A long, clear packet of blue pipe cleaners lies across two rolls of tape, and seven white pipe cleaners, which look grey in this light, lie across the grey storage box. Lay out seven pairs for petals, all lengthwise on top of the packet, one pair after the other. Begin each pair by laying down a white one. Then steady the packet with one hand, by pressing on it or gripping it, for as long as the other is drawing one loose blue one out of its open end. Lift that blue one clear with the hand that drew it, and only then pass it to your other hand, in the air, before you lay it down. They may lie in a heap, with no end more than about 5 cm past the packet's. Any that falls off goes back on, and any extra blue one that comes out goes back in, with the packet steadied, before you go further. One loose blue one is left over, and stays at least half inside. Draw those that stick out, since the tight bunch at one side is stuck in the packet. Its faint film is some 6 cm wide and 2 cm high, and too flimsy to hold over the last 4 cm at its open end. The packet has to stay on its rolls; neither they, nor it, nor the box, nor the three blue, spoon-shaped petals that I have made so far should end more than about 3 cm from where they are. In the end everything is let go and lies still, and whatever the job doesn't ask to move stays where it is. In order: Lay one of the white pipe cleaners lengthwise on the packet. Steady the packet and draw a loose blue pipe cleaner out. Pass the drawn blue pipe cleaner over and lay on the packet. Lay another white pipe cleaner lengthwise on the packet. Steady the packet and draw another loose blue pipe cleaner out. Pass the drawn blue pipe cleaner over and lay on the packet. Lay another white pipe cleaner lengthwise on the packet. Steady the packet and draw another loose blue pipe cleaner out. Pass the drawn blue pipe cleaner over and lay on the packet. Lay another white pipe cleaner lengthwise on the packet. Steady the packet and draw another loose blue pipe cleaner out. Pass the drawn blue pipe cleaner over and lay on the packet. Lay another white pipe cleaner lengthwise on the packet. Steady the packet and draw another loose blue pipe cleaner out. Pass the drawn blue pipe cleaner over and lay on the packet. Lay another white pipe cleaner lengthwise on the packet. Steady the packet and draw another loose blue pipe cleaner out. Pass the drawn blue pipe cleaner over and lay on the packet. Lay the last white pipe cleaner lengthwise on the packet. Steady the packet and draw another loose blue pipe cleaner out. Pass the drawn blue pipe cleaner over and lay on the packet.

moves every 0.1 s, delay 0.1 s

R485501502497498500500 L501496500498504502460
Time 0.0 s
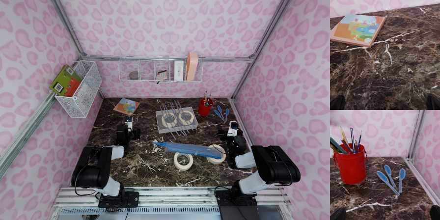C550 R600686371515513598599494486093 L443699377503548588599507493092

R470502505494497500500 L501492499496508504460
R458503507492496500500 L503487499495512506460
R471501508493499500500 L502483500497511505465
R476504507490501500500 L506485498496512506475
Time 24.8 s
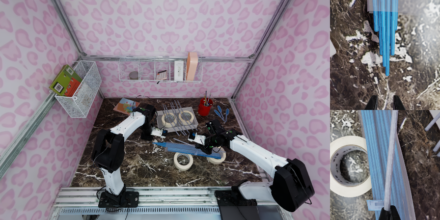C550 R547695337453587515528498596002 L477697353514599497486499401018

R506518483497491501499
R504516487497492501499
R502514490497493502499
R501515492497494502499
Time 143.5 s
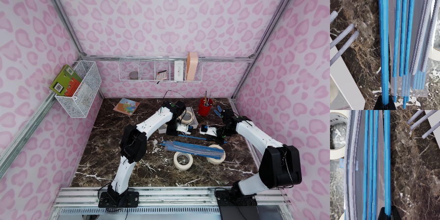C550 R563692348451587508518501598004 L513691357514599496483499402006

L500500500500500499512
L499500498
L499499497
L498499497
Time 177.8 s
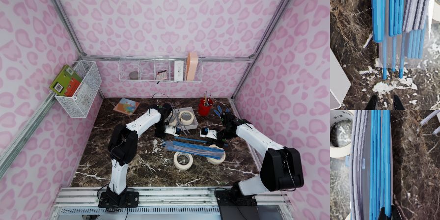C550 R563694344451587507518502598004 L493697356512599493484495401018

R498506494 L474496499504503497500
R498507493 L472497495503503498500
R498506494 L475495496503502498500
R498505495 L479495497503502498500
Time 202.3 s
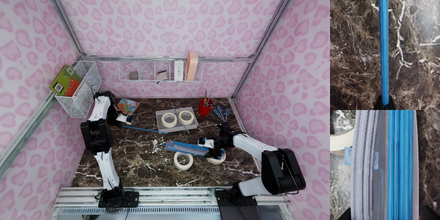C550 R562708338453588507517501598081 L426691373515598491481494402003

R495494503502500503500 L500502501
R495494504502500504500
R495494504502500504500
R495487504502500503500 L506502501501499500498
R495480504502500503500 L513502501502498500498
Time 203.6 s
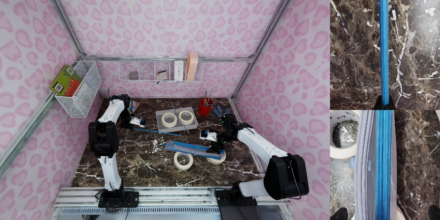C550 R562693342452587510518498598089 L447694369514599492484494401003

R503493523 L542491494504497498498
R501493518 L534489496504498498498
R500495509 L534489497505498498498
R498496502 L535490497505497498498
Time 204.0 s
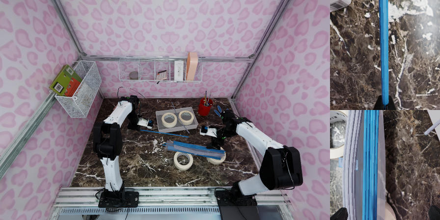C550 R563693348452588509519500598089 L458694367514599492484494401003

R498497501 L542491494504498499498
R498496502 L534490496504499499498
R498496503 L534490496504498499498
R498497503 L534490496504497499498
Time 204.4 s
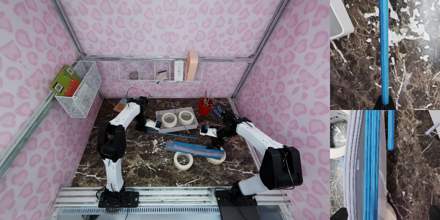C550 R563692347452587508518501598089 L470694365514599493484495401003

R499498502 L540490495504497499498
L532490496504499499498
L533490498504499499498
L534490500504498499498
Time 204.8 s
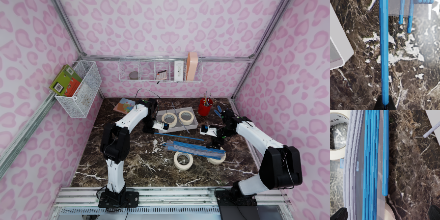C550 R563692348451587508518501598089 L480694361514599492484495401003

L542490499504498499498
L548494496
L547499495
L542501496
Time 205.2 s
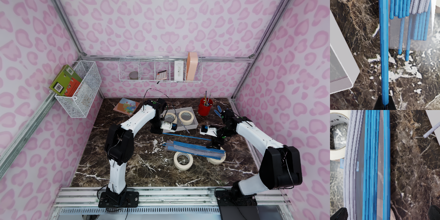C550 R563692348451587508518501598089 L495691359515599495483498401003

L528500499500497501498
R500500500500500500460 L524499500501498501498
R500500500500500500460 L520499500
R500500501500500500474 L521499500501500501498
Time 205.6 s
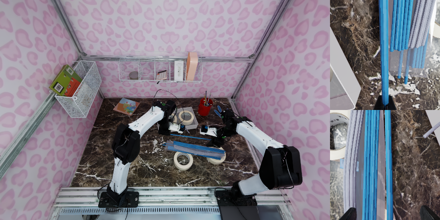C550 R563692348451587508518501598060 L503692358516599495485497401003

R500500500500500500494 L521499499501501501498
L517499500
L513499501502501501498
L511499501
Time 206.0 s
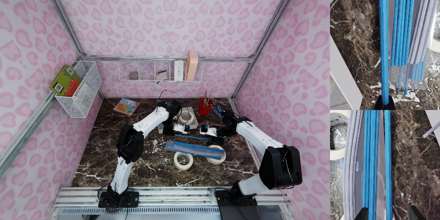C550 R563692348451587508518501598045 L510692357516599495484497401003

L511500501
L512500502502501500498
L512500501
L510500502
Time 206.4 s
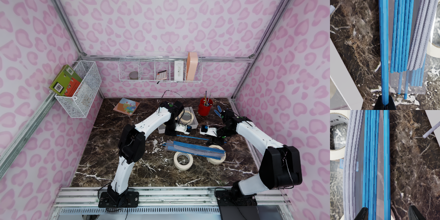C550 R563692348451587508518501598045 L512692357515599495483498401003

L507499503
L505499503
L504499503
L504499503
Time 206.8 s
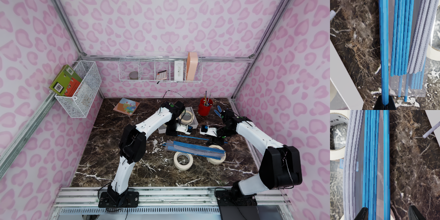C550 R563692348451587508518501598045 L513692357516599495483498401003

L504499503
L503500502
L502501501
hold
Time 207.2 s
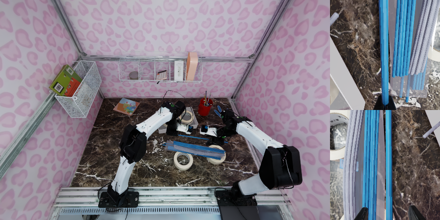C550 R563692348451587508518501598045 L514692357516599496483499401003

hold
hold
hold
hold
R500500500500500500460
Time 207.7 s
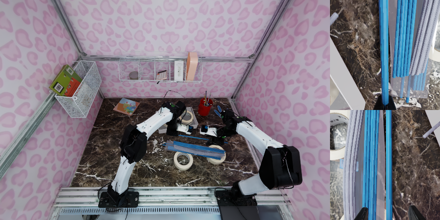C550 R563692348451587508518501598045 L514692357515599496483499402003

R500500500500500500460
R500500500500500500478
hold
hold
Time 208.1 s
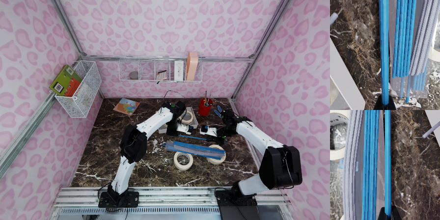C550 R563692348451587508518501598004 L514692357515599496483499402003

hold
L500499501500500500516
L500499501500500500516
L500499501500500500512
hold
L498502499
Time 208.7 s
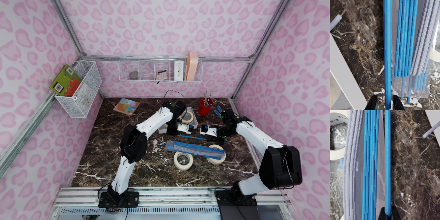C550 R563692348451587508518501598004 L514691358516599497483500402017

L499502499
R499502497 L484503500
R499503494 L469503502
R498504491 L457503503
R499503494 L465492506503501498500
R498502495 L468486505505502496500
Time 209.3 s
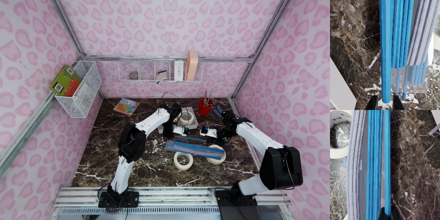C550 R563693346451587507518502598004 L503697357511599492485493401017

R497504493 L468488500506503496500
R497506490 L461495495504504497500
R496504493 L471495497504503497500
R497504496 L473495501505503497500
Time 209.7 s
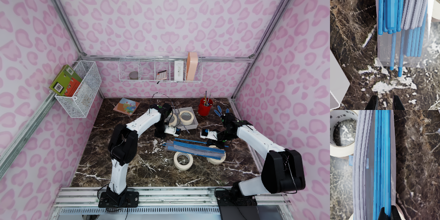C550 R563694343451587507518502598004 L494697356512599492484494401017

R497505498 L477495499505503497500
R497506497 L475496496504503497500
R497505497 L477495497504503497500
R497504498 L480494499504502497500
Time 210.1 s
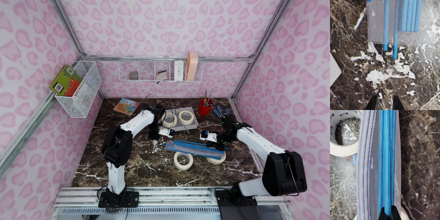C550 R563696341451587507518502598004 L485698354512599493484495401017

R498503499 L485494499504503497500
R498502500 L490494498503503498500
R498504500 L494493498503502498500
R498507500 L496492499503502498500
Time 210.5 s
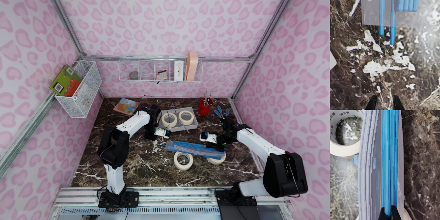C550 R562697340451587507518502598004 L482699354512599494483496402017

R498509500 L496492498503501498500
R498509501 L496491498503501498500
R498508502 L496491498503501498500
R498506502 L497491499503501498500
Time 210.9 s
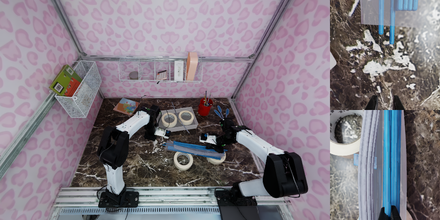C550 R562699340451587507518502598004 L481699354512599494483496402017

R499504502 L498493499502501498500
R499503501 L499496499
R499503501 L500500499
R499503500
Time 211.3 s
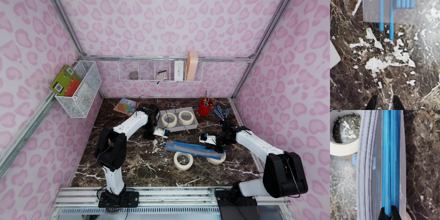C550 R562700340451587508518501598004 L480697354514599497482499402017

R499503501
R499503500
hold
hold
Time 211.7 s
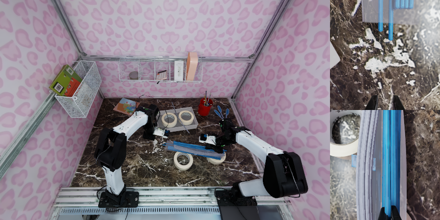C550 R562700340451587508518501598004 L481697354514599496482499402017

hold
hold
hold
hold
R501501500500500499514
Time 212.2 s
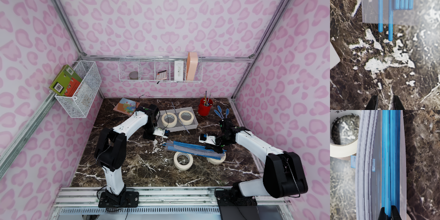C550 R562700340451587509518501598004 L481697354514599496482499402017

R501500500500500499510
R501500500500500499507
hold
hold
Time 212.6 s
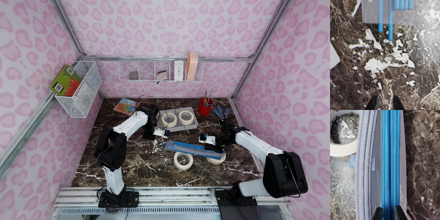C550 R562700340451587509518500598014 L481697354514599496482499402017

hold
hold
R495484508500506500500
R490469516500511500500
R483469530501516501500
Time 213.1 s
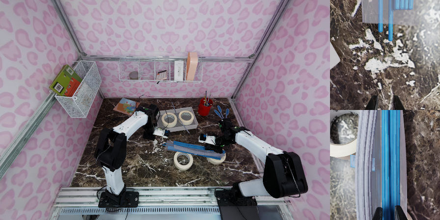C550 R561699340452587509520501598014 L481697354514599496482499402017

R480477539502520501500
R482491536500521501500
R481499540499522500500
R480498546501523500500
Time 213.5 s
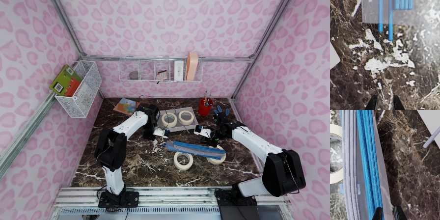C550 R554695349455588515537503593014 L481697354514599496482499402017

R480495547503521501500
R480494549504522501508
R480494550504523501508
R480495548504522501500
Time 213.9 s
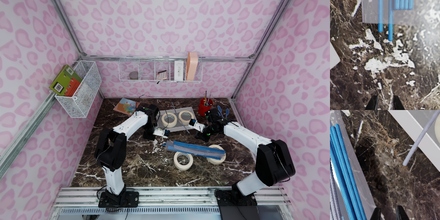C550 R548695358459589522552503585019 L481697354514599496482499402017

R479495549504522501500
R479495550504523501500
R481494548505521501500
R480495548505522501500
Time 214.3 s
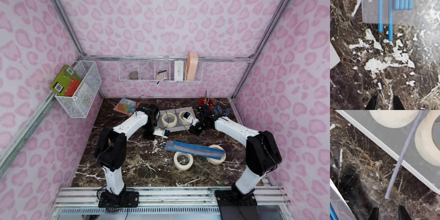C550 R541696370464589529567503574021 L481697354514599496482499402017

R481495547504522501500
R482495545504521501500
R489495534504515501500
R492496527503513500500
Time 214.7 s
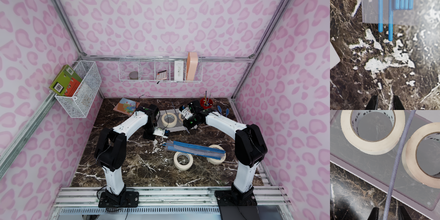C550 R534696381470588536579502561021 L481697354514599496482499402017

R493497525503512500500
R491497525503511500500
R492498522502510500500
R494498519502508500500
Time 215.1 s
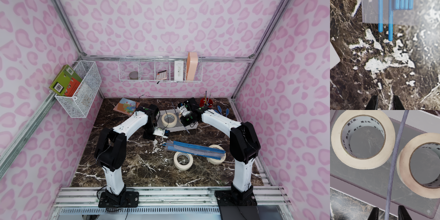C550 R531696387474588539585502552021 L481697354514599496482499402017

R496498518502507500500
R496498516502507499500
R495498516502506499500
R495498516503506499500
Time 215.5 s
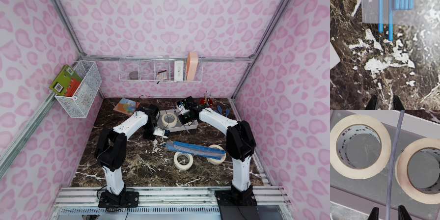C550 R529696390477588541589502546021 L481697354514599496482499402017

R496499514503505500500
R498499512502504500500
R499498511502503500500
R499497510503502500500
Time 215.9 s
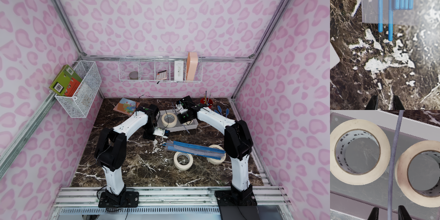C550 R528696391478589541590502544021 L481697354514599496482499402018

R499497509503501500500
R499498509503501500500
R499498509503501500500
R499498509503501500500
R499498507
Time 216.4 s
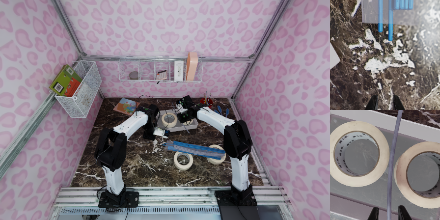C550 R528696392479588541590502543021 L481697354514599496482499402018

R499498506
R500498504
R500499503
R500500501
